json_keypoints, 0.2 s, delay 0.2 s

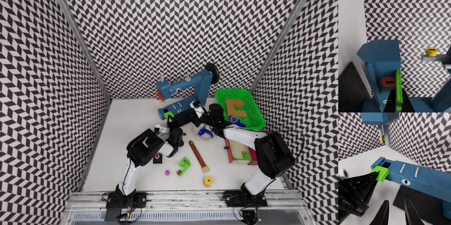R 419 -39 195, 59 74 -33, 78 -63 0, 25. L 430 76 152, 97 26 1, -1 -1 100, 6. Camera -120 72 884, 63 1 -78, -1 -100 -2
{"right": {"points": [348.1, -127.3, 235.1, 401.1, -24.7, 195.5, 436.6, -53.2, 195.4]}, "left": {"points": [314.0, 44.9, 150.3, 429.8, 75.6, 164.5, 430.1, 75.7, 138.7]}}

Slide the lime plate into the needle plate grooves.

{"right": {"points": [347.8, -127.2, 235.0, 401.6, -25.0, 195.5, 436.1, -52.8, 195.5]}, "left": {"points": [324.7, 50.4, 150.1, 440.6, 81.0, 160.9, 440.7, 81.2, 140.9]}}
